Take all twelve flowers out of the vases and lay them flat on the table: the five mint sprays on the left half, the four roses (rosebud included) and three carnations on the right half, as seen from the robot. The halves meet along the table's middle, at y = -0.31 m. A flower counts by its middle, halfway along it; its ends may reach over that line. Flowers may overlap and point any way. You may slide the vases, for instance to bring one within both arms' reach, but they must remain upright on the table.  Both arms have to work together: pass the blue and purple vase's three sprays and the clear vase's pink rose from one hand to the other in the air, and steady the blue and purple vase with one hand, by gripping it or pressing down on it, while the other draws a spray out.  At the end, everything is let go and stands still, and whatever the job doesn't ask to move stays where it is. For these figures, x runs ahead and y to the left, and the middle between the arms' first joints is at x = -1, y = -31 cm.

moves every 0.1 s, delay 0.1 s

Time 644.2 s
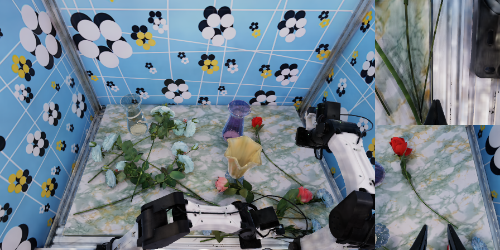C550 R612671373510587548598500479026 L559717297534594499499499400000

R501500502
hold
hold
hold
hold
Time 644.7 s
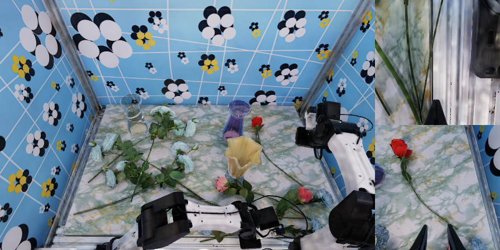C550 R612670373510587549598501479026 L559717297534594499499499400000

L500499503
L500501506
L500504507
L501507506
L501507506
L501505506
L502504505
L502504504
L501506504
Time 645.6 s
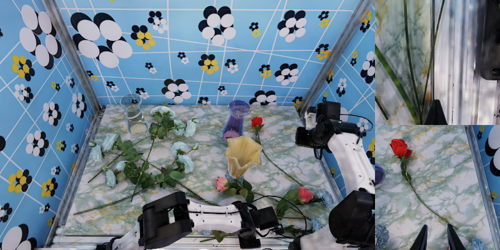C550 R612670373510587549598501479026 L559719297533594499500499400000

L500506504
L499508506
L498508509
L498508515
L497508519
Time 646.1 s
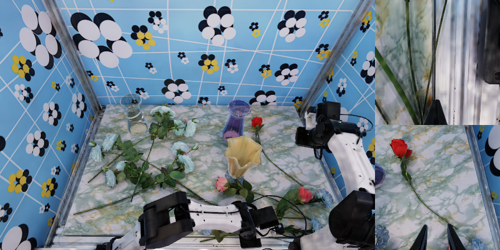C550 R612670373510587549598501479026 L560719298534594498500498400000

L497508526
L498507533503500500500
L498507533505499500500
L498507538507498501500
L498508543508497501500
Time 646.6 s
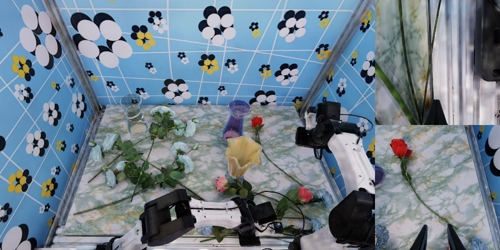C550 R612670373510587549598501479026 L560720297534593490495491400000

L498508546509496501500
L497508546510495500500
L497508549512494500500
L497508552513494500500
L497508555513493500500
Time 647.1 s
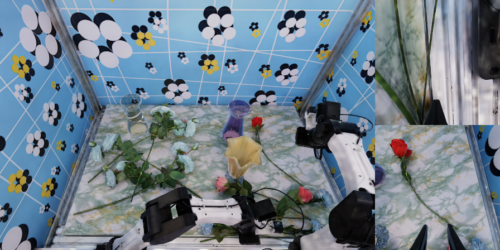C550 R612670373510587549598501479026 L560720297533593485492487401000

L497509556514493500500
L497509558515492500500
L498509560515492501500
L498509560516491501500
L497509560516491501500
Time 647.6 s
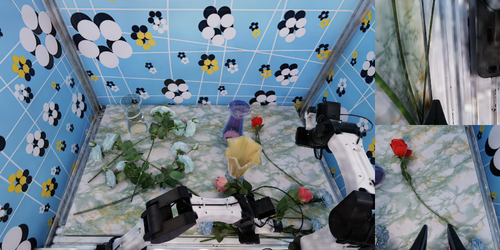C550 R612670373510587549598501479026 L560720297533593482491484402000

L498509560517491500500
L498509560517491500500
L500500500500500500500
hold
L500500503
L500501504
L500501504
L500501504
L500501504
L500501503
L500500503
L500500503
L500500503
L500500503
L500500503
L500500503
L500500503
L500500503
L500500503
L500500503
L500500502
L500500502
L500500503
L500500502
L500500502
L500500502
L500500502
L500500502
L500500502
L500500502
L500500502
L500500499
L500500496
L500500494
L500500494
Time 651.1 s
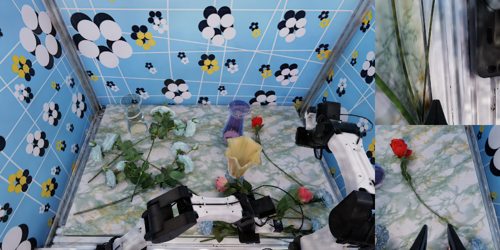C550 R612670373510587549598500479026 L560720297533593481491483402000

L500500495
L500500494
L500501494
L500500495
L499500495
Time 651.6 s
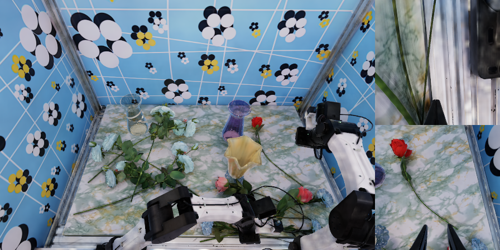C550 R612670373510587549598500479026 L560720297533593482491484402000

L499500495
L498499496
L498498496
L498497496
L498497496
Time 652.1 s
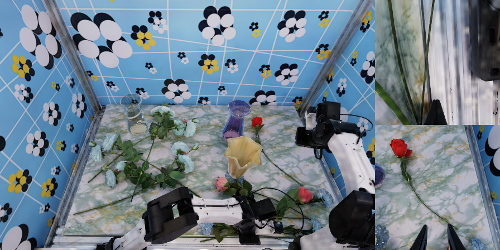C550 R612671373510587549598500479026 L560721297533593483491485402000

L499497497
L499497497
L499497497
L499497497
L499497497
L499497498
L500497498
L501497498
L502497498
L501499498
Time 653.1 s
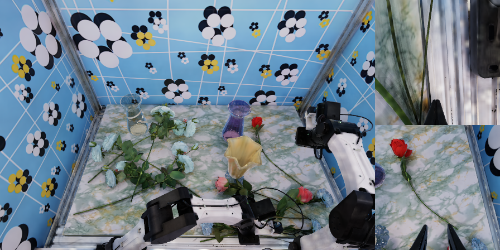C550 R612671373510587549598500479026 L559721296532593483491485402000

L501499498
L501499499
hold
hold
hold
hold
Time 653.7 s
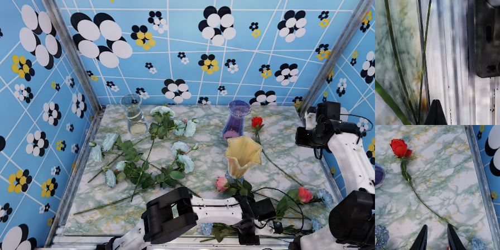C550 R612671373510587549598500479026 L559721296532593482491484402000

hold
L500495500503499500500
L499490499505497500500
L497489500509496500500
L495490502511494500500
L495497504512494501500
L497502508511494501500
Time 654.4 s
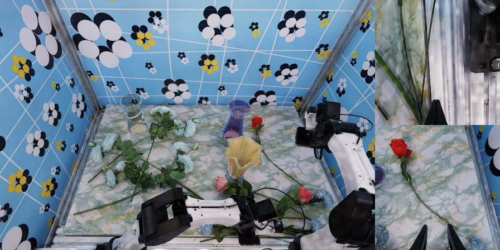C550 R612671373510587549598500479026 L558716296534593488494490401000

L499504511509495500500
L500506510507496500500
L501505508505498499500
L502504506504498499500
L502505505503499499500
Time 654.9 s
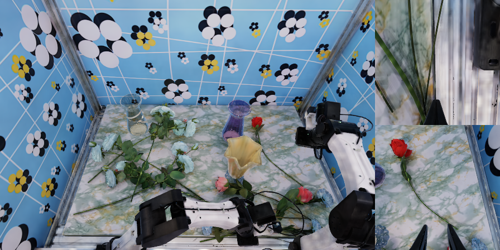C550 R612671373510587549598500479026 L557717298533594495497496400000

L502504503503499499500
L502504503503499499500
L502503503503499500500
L502502503503499500500
L502502503503499499500
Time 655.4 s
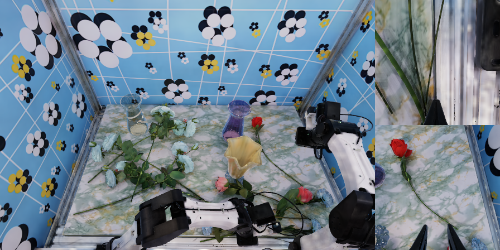C550 R612671373510587549598500479026 L557718298533594496497497400000

L502502503
L502502503
L501502502
hold
hold
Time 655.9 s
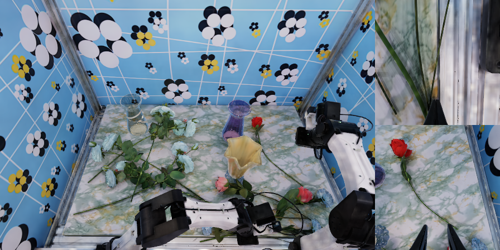C550 R612671373510587549598500479026 L558718299534594499498499400000

L499502499
L500501498
hold
L500501502
L499502505
L500502510
L500502514
L500502518
L500502523
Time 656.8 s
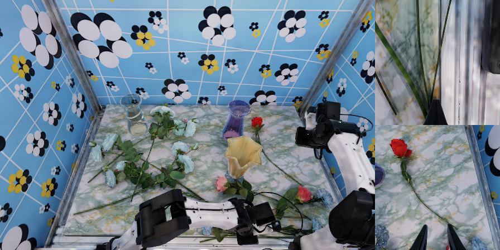C550 R612671373510587549598500479026 L558718300535594499499499400000

L501502525
L501504523
L500506517500502503500
L498510513499502504500
L497512511499502504500
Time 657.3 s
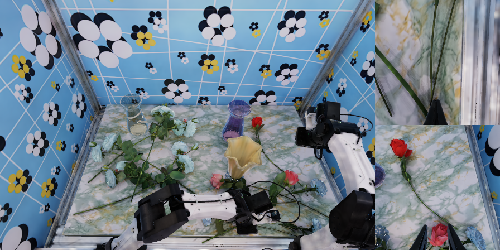C550 R612671373510587549598500479026 L559715308537593501500501400000

L497512511498502504500
L497511510498502503500
L497511511498502503500
L497512510499502503500
L498512508499502504500
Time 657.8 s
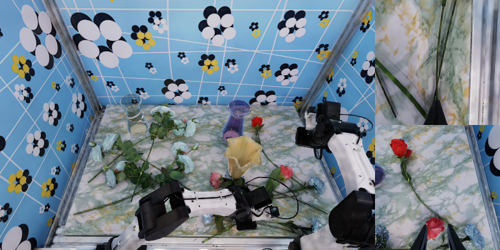C550 R612671373510587549598500479026 L559715311537593500500501400000

L498512506498502504500
L498511505498501503500
L497511504498501503500
L497511504498501503500
L497511503498501503500
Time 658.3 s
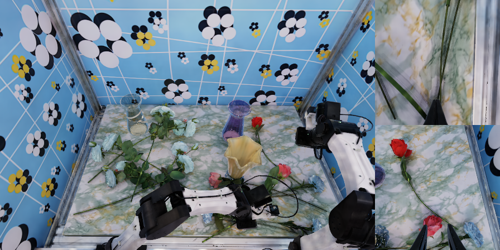C550 R612671373510587549598500479026 L559716312537593500499501400000

L496511503499501503500
L497508501
L497505499
L499502498
hold
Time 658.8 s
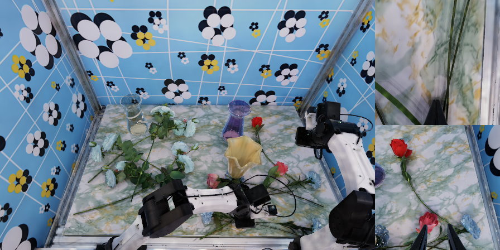C550 R612671373510587549598500479026 L558719313534594499499499400000

L501498499
L501498499
L501498499
L501498499
L501498499
L501498500
L501498500
L501498500
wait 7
L500487500
L499475500
L498456500
L497438500
L488427501500500498540
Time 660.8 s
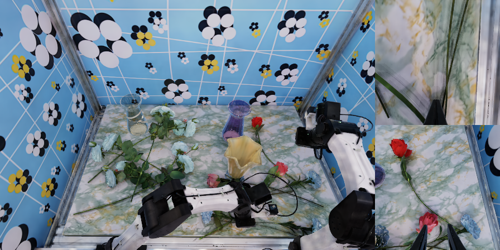C550 R612671373510587549598500479026 L558714313533594499498499400000

L478425501500500499540
L468433500499500502540
L465439501499500503540
L467449500499501504540
L470456498498501504527
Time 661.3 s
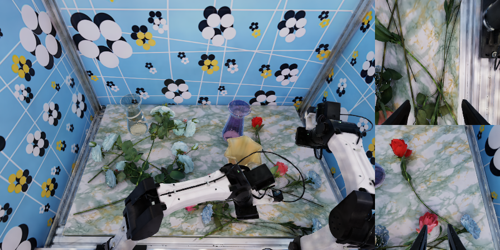C550 R612671373510587549598500479026 L553687314537593500499501400073

L475466498498501504510
L479473498498501503500
L484483497499501503500
L488489497
L492492498
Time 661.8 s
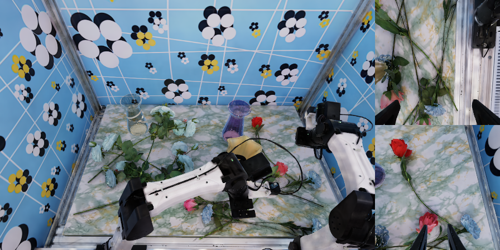C550 R612671373510587549598500479026 L547677315534594499499499400091

L495492499
L496491499
L497491500
L498491500
L499493501
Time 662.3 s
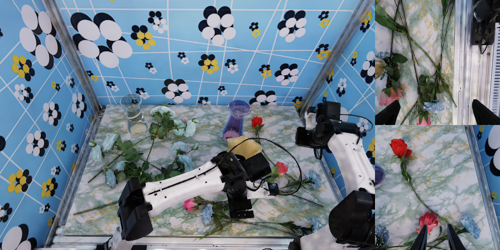C550 R612671373510587549598500479026 L545676314532595499498499400091

L499497501
hold
L500502500
L500502499
L500502499
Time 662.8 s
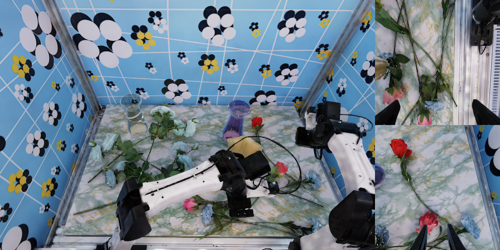C550 R612671373510587549598500479026 L545674314534594499498500400091

L500502500
L500502500
L500502500
L500502500
L500502500
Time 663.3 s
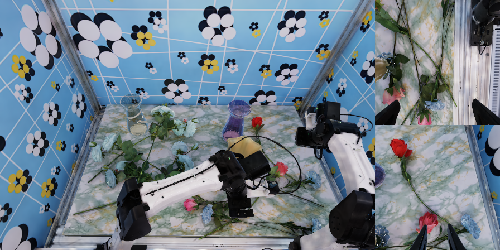C550 R612671373510587549598500479026 L545674314534594499498500400091

L500502500
L500502500
L500502500
L500502500
L500502500
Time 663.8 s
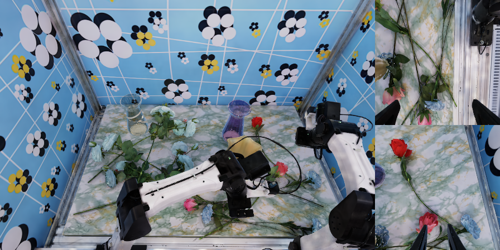C550 R612671373510587549598500479026 L545674314534594499498500400091

L500502500
L500502500
L500502500
L500502500
done
